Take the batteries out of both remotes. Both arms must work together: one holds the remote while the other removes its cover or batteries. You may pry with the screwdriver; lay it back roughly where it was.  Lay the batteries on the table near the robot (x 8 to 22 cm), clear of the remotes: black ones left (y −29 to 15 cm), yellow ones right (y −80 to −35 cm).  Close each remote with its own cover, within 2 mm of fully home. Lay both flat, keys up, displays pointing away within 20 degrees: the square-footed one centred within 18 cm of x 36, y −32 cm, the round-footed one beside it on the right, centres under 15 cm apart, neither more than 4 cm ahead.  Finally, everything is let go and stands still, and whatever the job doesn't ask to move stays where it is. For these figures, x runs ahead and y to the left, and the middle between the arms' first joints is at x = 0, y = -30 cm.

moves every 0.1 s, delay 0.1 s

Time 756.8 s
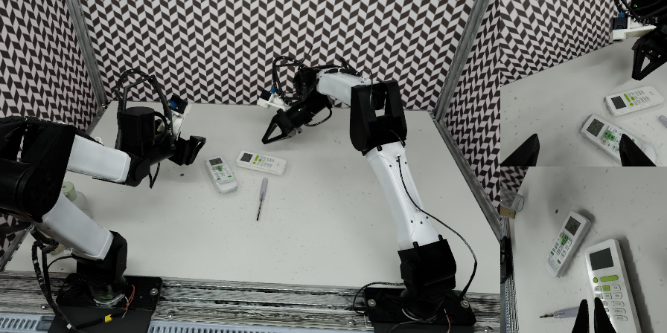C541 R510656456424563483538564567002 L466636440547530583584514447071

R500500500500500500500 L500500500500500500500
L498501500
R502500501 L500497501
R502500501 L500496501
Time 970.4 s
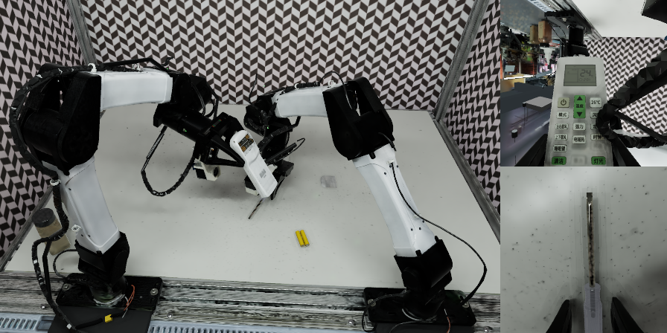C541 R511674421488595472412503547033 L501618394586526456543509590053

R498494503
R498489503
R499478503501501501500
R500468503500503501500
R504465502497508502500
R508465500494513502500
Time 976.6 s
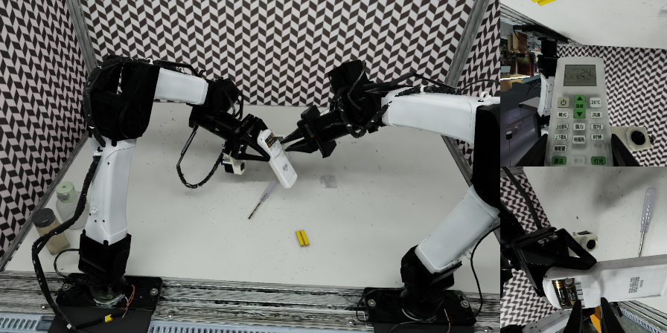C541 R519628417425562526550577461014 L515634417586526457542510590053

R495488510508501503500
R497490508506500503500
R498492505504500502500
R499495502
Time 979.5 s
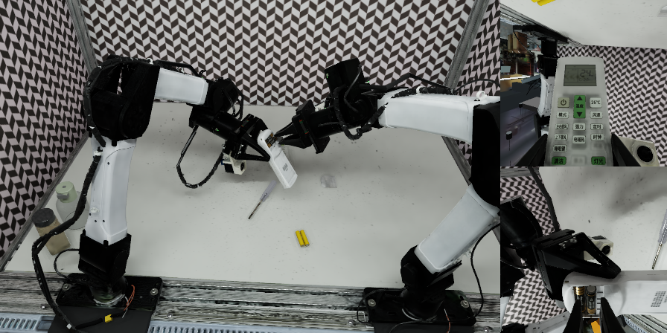C541 R516626420423557530548582468014 L515634417586526457542510590053

hold
hold
hold
hold
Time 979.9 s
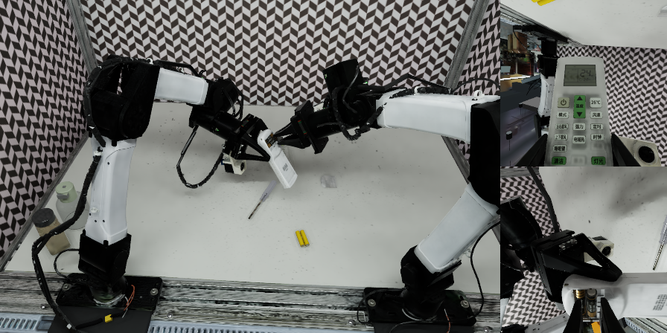C541 R515626420423557530548582468014 L515634417586526457542510590053

R500501500
hold
R499502501
R498502501
R497503501
R497502501
R497502501
R497502501
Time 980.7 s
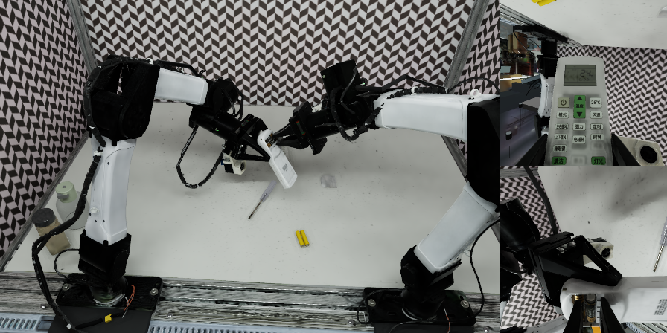C541 R515627421423557530548582467014 L515634417586526457542510590053

R498502501
R498502501
hold
hold
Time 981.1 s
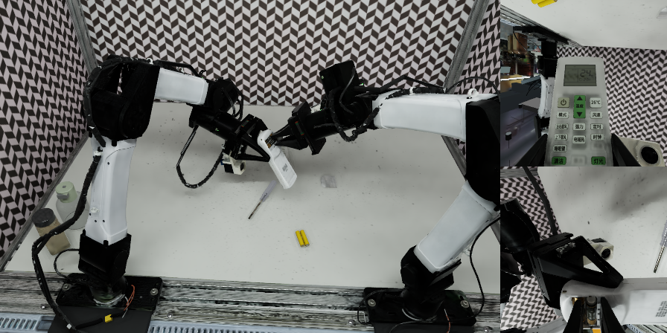C541 R514628421424557530548581467014 L514634417586527457542510590053

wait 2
R499500500500500501495
R499500500500500501495
R500501499500500500495
R500501499500500500495
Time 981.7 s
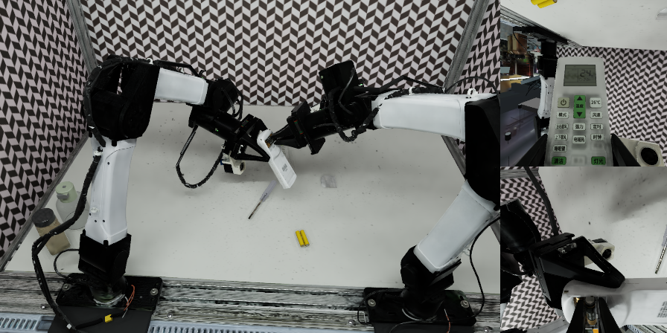C541 R514627421423557531547582467010 L514634417586527457542510590053

R500501499500500500495
R500501499500500500507
hold
hold
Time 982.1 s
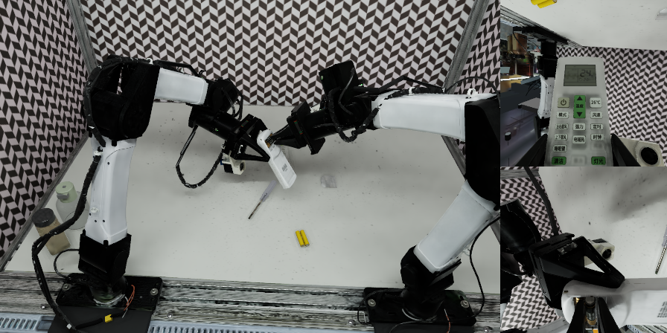C541 R514628421423556531547582467009 L514634417586527457542510590053

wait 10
R502499498
R504498497
R509495496
R513491494
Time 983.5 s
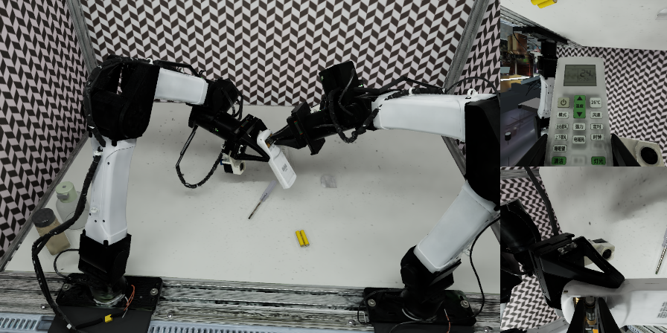C541 R514628421423556531547582468009 L514634417586527457542510590053

R514490494
R513490493 L499500502
R511492496 L498501503
R508494497 L498501503
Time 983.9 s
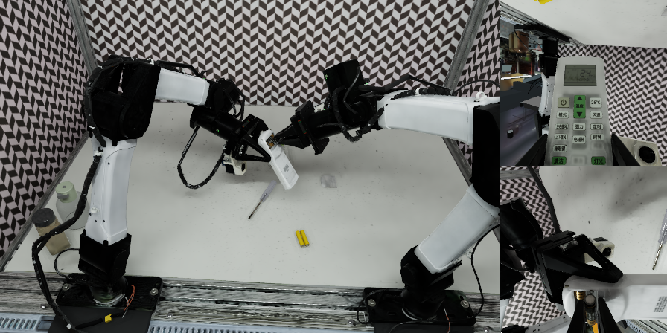C541 R516626420424557531547582467009 L515633416586525456543510590053

R506495498 L498501503
R505495499 L498501502
R505494499 L499501501
R505494499
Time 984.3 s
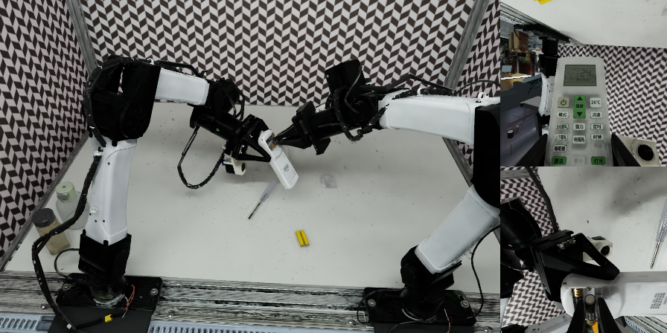C541 R517626419424557530548581467009 L515633416586525456543510590053

R504494499
R503494499
R501496500
R500497501
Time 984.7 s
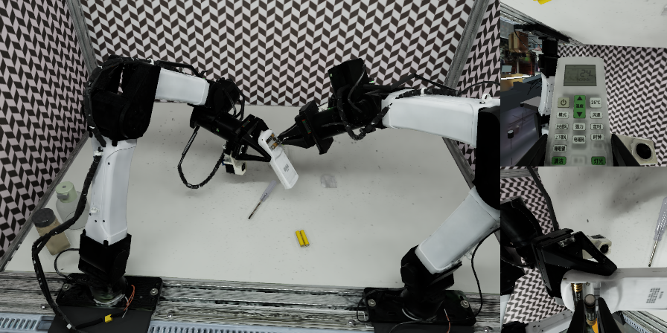C541 R518625419424557530548581467009 L515633416586525456543510590053

R499498502
R499498502
R499498502
R499498502
R499498502
R499498502
R499498502
R500498502
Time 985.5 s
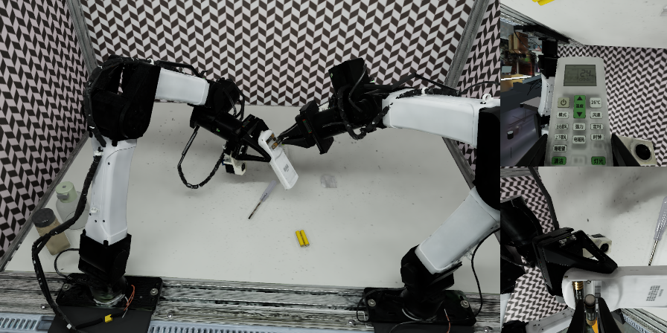C541 R518625419423557530548582467009 L515634416586526456543510590053

R500500501
hold
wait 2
R501499497500499499509
R503498493
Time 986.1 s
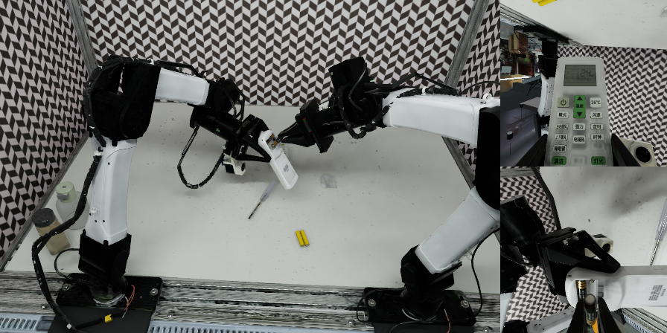C541 R518625419423556530548582468009 L515634416586526456543510590053

R500498478500494495500
R496498464501490491500
R496497466501491492500
R493500462502489490500
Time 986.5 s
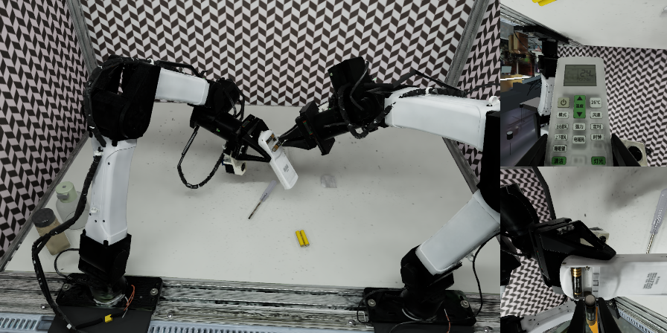C541 R517624414424559526552580471010 L515634416586526456543510590053

R494505461501489488500
R492508459501488486500
R492508457502487485500
R493508457502487484500
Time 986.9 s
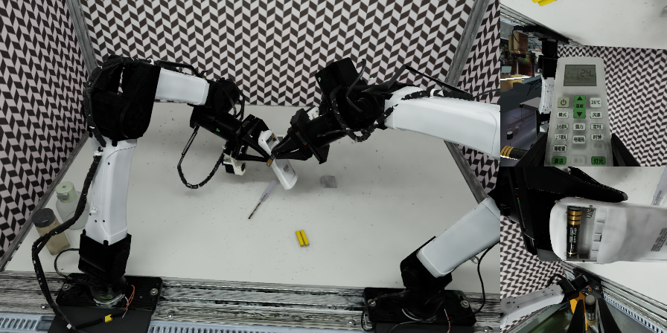C541 R513624402426566517562575480010 L515634416586526456543510590053

R496508463502489485500
R496511463502488484500
R495514463503487482500
R497513470502489485500
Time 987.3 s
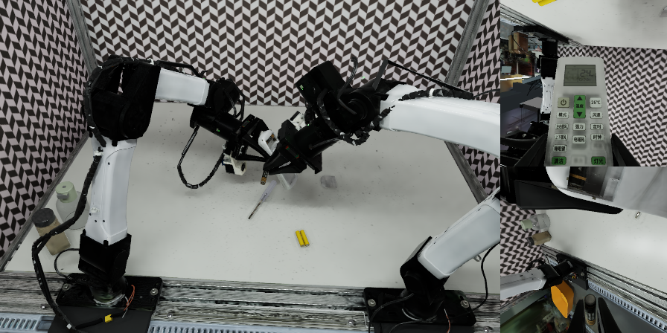C541 R508624390433574508573568492010 L515634416586526456543510590053

R496518473502488483500
R496523473502487481500
R493528473502484478500
R492530473502482478500
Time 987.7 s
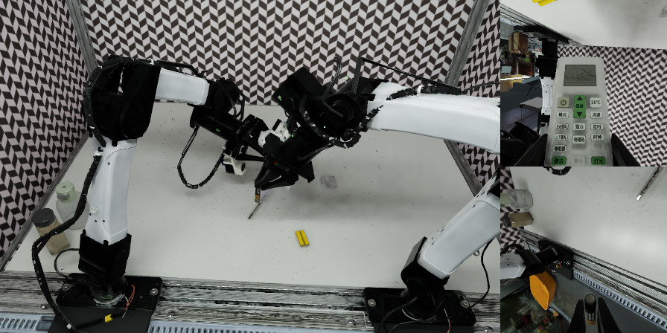C541 R504627380442582501581558505010 L515634416586526456543510590053

R494533481503482477500
R496535486504481477500
R496537492504480477500
R498538496504480477500
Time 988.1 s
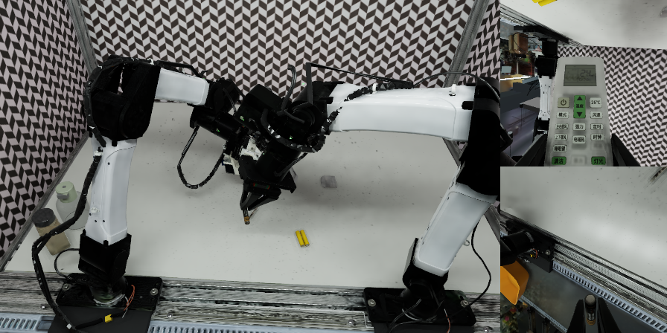C541 R497635374458591493588542523010 L515634416586526456543510590053

R499540501504479477500
R500542504504479476500
R501544508503478476500
R502545511503477476500
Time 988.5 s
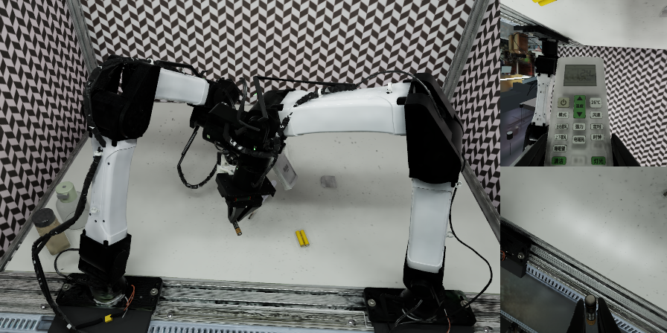C541 R492646377476597490587526541010 L515634416586526456543510590053

R508533506502483481500
R511532506502484481500
R511529506502485481500
R509528506501487483500
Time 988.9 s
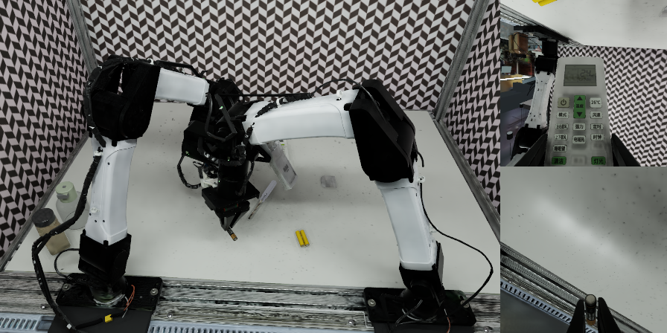C541 R488656381491599490582513556010 L515634416586526456543510590053

R512531502500489484500
R518528498499492485500
R517524497500494487500
R515521497500495488500
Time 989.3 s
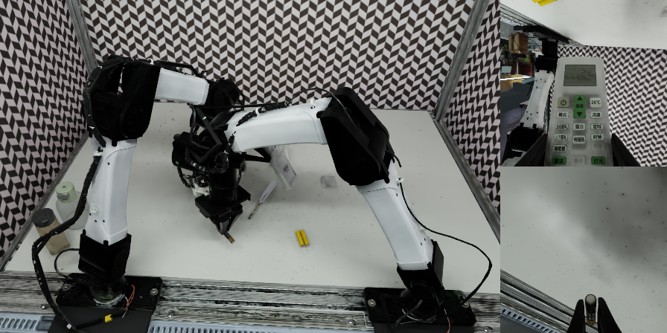C541 R486664384499600491577507564010 L515634416586526456543510590053

R514520496500496490500
R513519496499497491500
R513518495499498492500
R514519494499498492500
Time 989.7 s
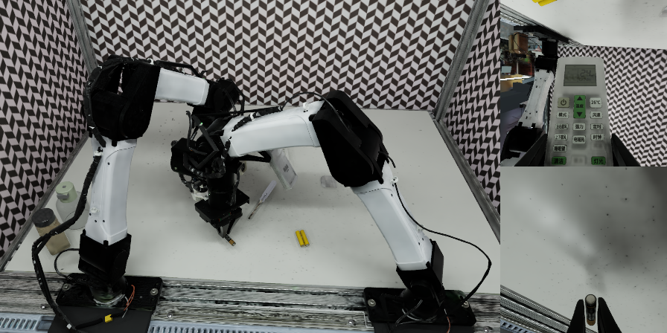C541 R486667385501600492575505566010 L515634416586526456543510590053

R516519493499499491500
R518520492498499490500
R520521492498499489500
R520520491498499489500
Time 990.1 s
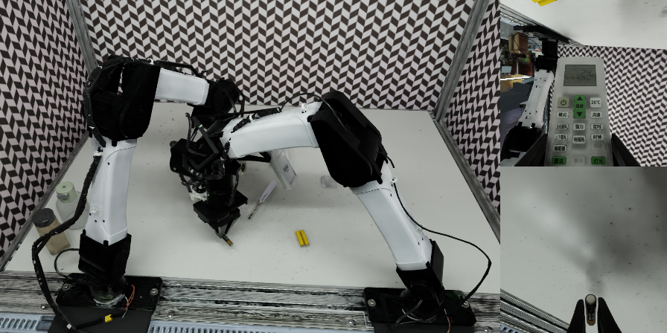C541 R485668385499600493575505566010 L515634416586526456543510590053

R520518491498499490500
R520516491498499490500
R520515491498499490500
R520514491498499490500
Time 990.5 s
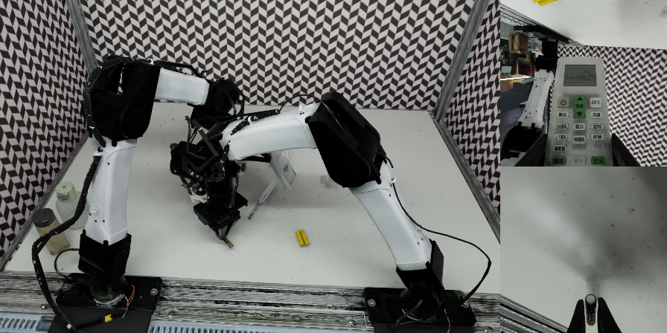C541 R485669385499600493575505566010 L515634416586526456543510590053

R520514491498499490500
R518512492498499491500
R514508493498499493500
R509503496499499495500
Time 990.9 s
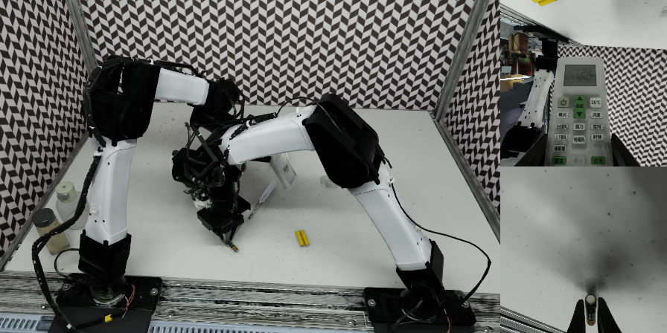C541 R489672384505600492575502566010 L515634416586526456543510590053

R505500498
R502499500
hold
hold
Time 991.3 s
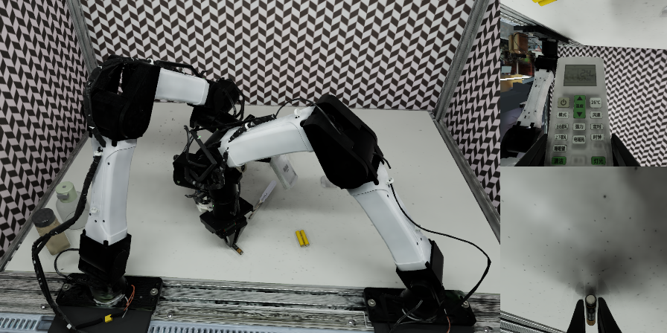C541 R491673383509599491574499567010 L515634416586526456543510590053

R498499501
R497499501
R497499501
R497499501
R497498501
R497498501
R498498501
hold
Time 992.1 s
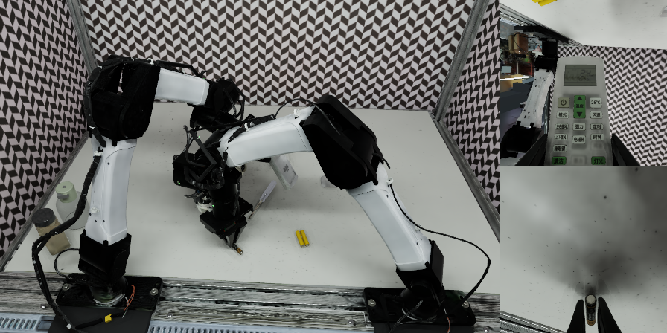C541 R490673383509599491574499567010 L515634416586526456543510590053

hold
hold
R500500500500501501514
R500500500500501500507
hold
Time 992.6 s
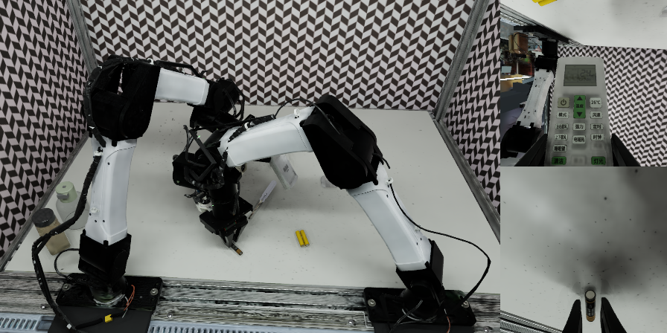C541 R490673383509599491574499567017 L515634416586526456543510590053

hold
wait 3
R500495500
R500490500
R500479498500501502500
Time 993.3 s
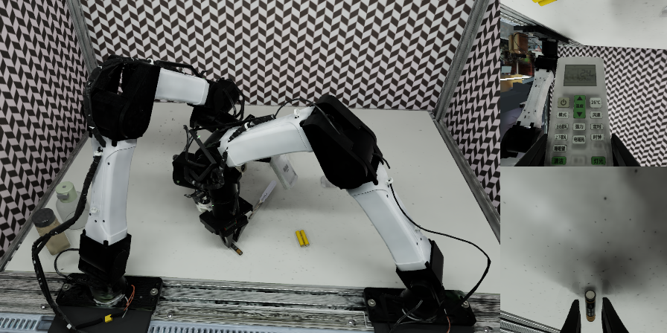C541 R490673383509599491574499567017 L515634416586526456543510590053

R501469497500502503500
R505464491499506507500
R506458486499510512500
R508458481498514517500
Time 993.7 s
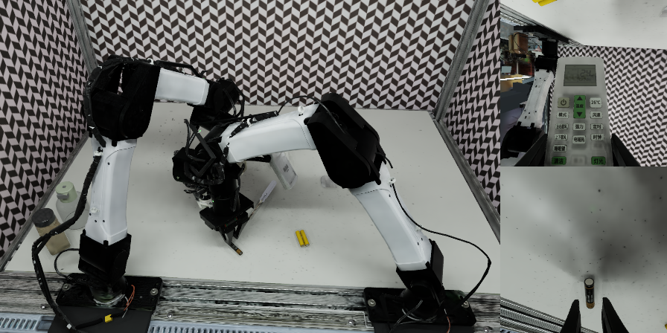C541 R491668382507599491576500565017 L515634416586526456543510590053

R509464478498517519500
R506471480497518521500
R503474482497519522500
R499474486497519523500
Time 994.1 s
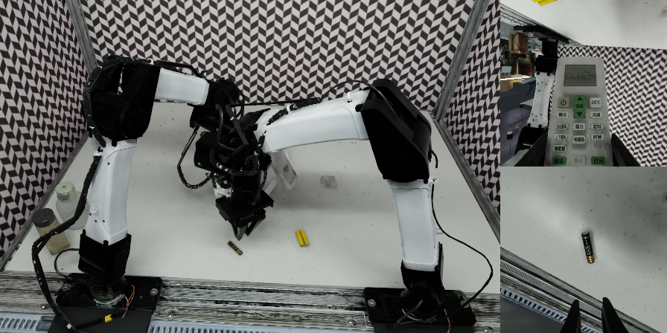C541 R498658376492599490585512552017 L515634416586526456543510590053

R498472490498519524500
R498471496498519524500
R499471500498519524500
R500471505498519524500
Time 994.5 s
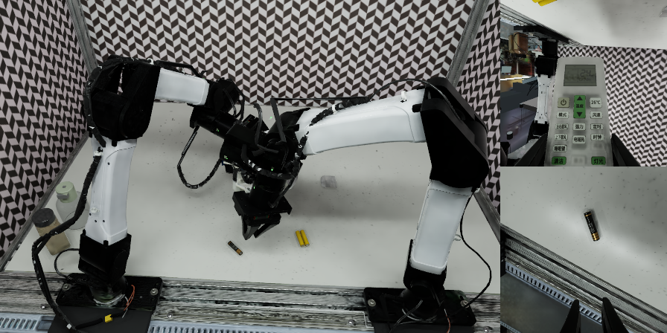C541 R501651371473596491589528536017 L515634416586526456543510590053

R501472510498519524500
R501471515498519524500
R501470519499519525500
R501470524499518525500
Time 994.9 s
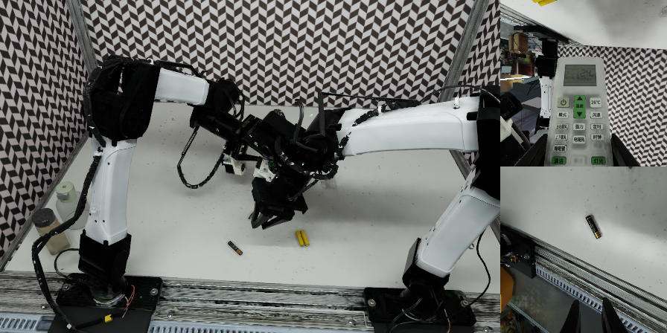C541 R505645374455589496588545517017 L515634416586526456543510590053

R502469527499518525500
R502468533499517525500
R503468536500516525500
R503468539501515525500
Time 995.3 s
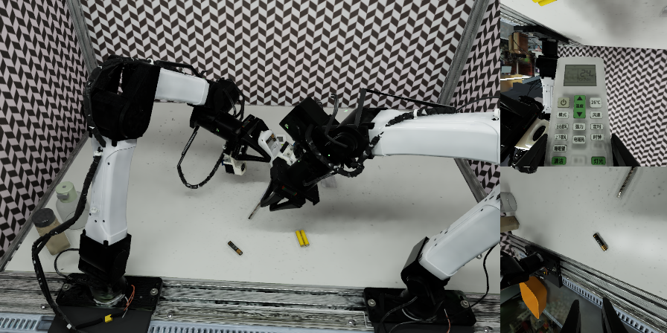C541 R509639382440580506580560498017 L515634416586526456543510590053

R503468540501514524500
R499472530502509520500
R499471531503508520500
R500470533504509520500
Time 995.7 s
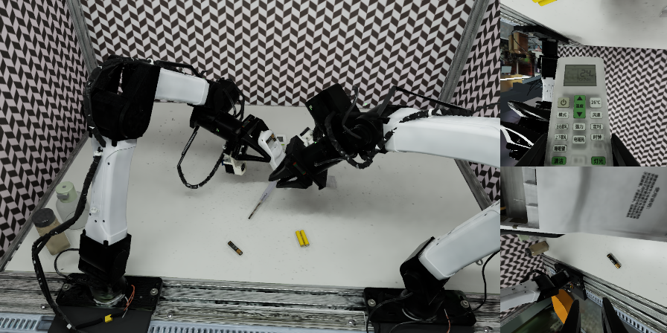C541 R513634394430570515568572483017 L515634416586526456543510590053

R501472531504508519500
R501471533505508518500
R500473531505507517500
R501475531505507516500
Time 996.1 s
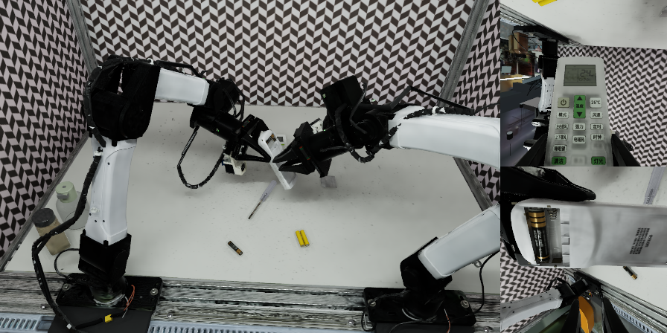C541 R515629403424561523555579474017 L515634416586526456543510590053

R500478527505505514500
R497481523505504513500
R495482520506503511500
R494484519506502510500
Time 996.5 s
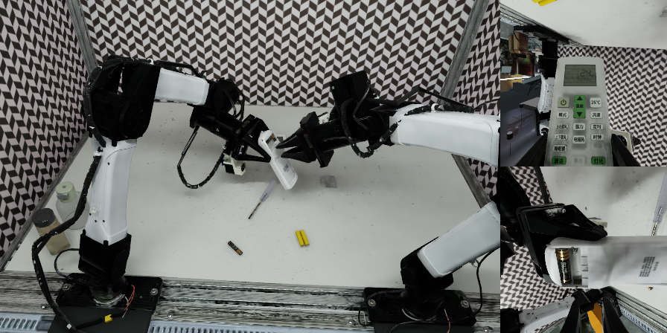C541 R516626410421554529546583469017 L515634416586526456543510590053

R495485517506502509500
R496485517507502509500
R496484514507501508500
R494486512507500507500
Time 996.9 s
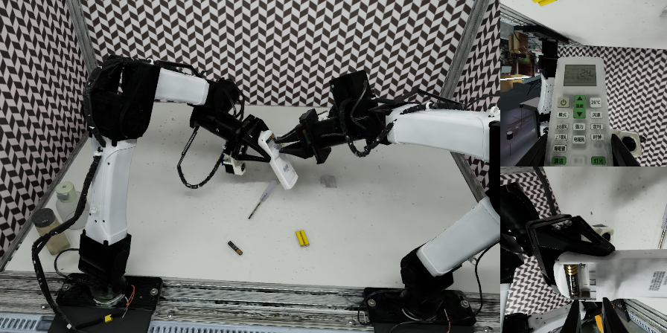C541 R516626414420551531542585467017 L515634416586526456543510590053

R493489511507500506500
R493489509507499506500
R494487508508499505500
R495487506508499505500
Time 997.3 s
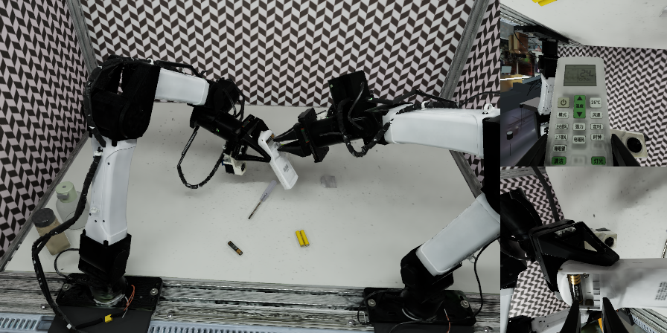C541 R515626416420550532540585466017 L515634416586526456543510590053

R496487505507499505500
R497487506507499505500
R497488505507499504500
R497489504506499504500
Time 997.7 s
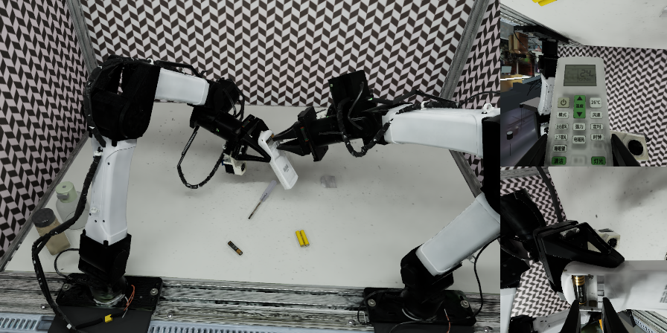C541 R515625416419549533539586467017 L515634416586526456543510590053

R497492503505499503500
R498494501504499502500
R499496501
R500498500
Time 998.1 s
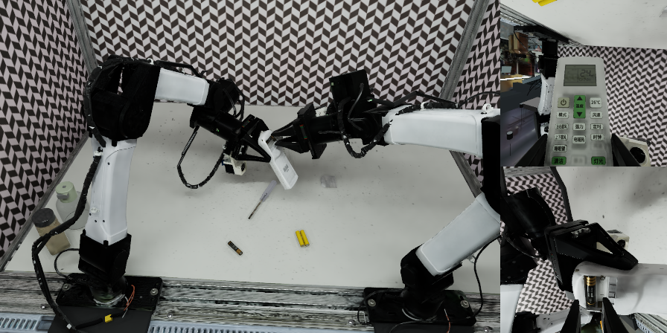C541 R514624417417545534537588471017 L515634416586526456543510590053

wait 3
R500500500
R499501500
R498503501
R496504502
R495505503
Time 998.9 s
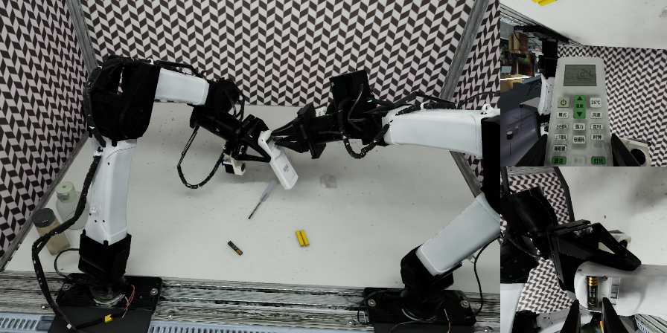C541 R514623417417544534536589472017 L515634416586526456543510590053

R493507504
R492509504
R492510504
R494509505
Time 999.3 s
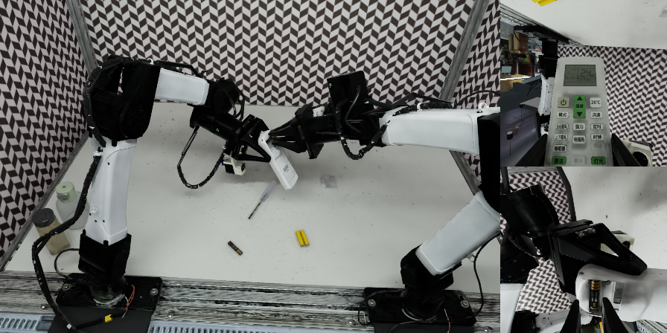C541 R512624418417544534536589474017 L515634416586526456543510590053

R496508504
R497507504
R498506503
R498506503
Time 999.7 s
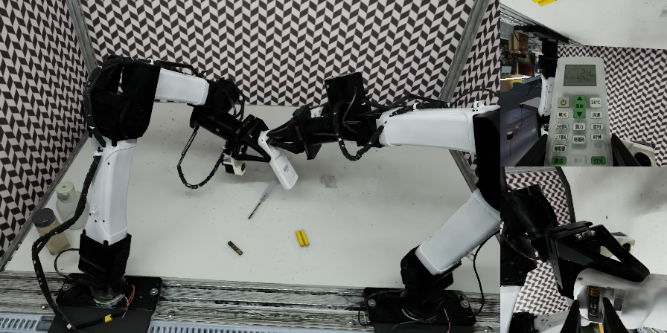C541 R511625418417543534536590474017 L515634416586526456543510590053

R498506502
R498506502
R498505502
R499503501
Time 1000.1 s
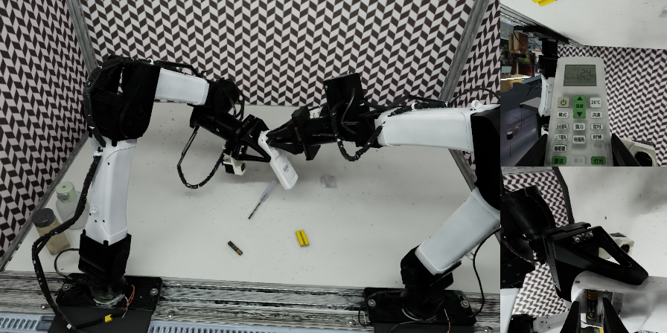C541 R511625419417544534536589474017 L515634416586526456543510590053

R499502500
R500502500
R500502500
R500502500
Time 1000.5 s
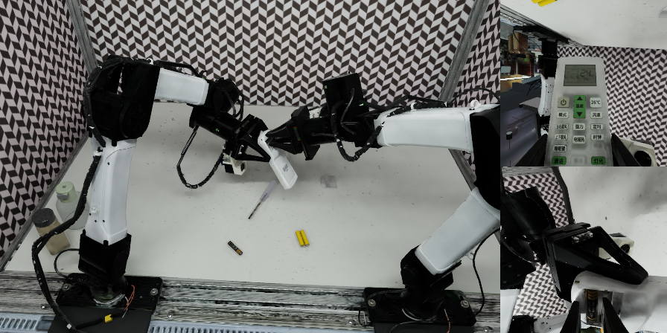C541 R511625419417544535536589473017 L515634416586526456542510590053

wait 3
R500501499500500499494
R500501499500500499494
R500501499500500499492
R500501499500500500493
R500500499500500500495
